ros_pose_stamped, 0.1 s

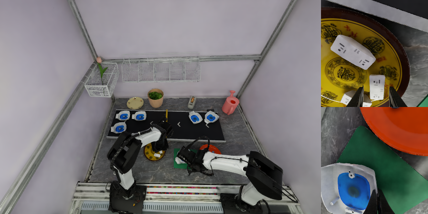R 198 -53 28, 38 -1 -92, -73 -62 -29, 2. L 250 146 31, -1 -1 -100, 29 -96 1, 34. Camera -100 89 894, 64 8 -76, 9 -100 -3
right_pose: {position: {x: 0.1980, y: -0.0531, z: 0.0275}, orientation: {x: -0.882, y: 0.430, z: -0.176, w: 0.081}}
right_gripper: {position: 0.0023}
left_pose: {position: {x: 0.2496, y: 0.1459, z: 0.0307}, orientation: {x: 0.989, y: 0.147, z: -0.004, w: 0.004}}
left_gripper: {position: 0.0339}

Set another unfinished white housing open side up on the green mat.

right_pose: {position: {x: 0.1976, y: -0.0522, z: 0.0249}, orientation: {x: -0.884, y: 0.426, z: -0.174, w: 0.079}}
right_gripper: {position: 0.0257}
left_pose: {position: {x: 0.2513, y: 0.1454, z: 0.0244}, orientation: {x: 0.990, y: 0.143, z: -0.007, w: -0.001}}
left_gripper: {position: 0.0332}
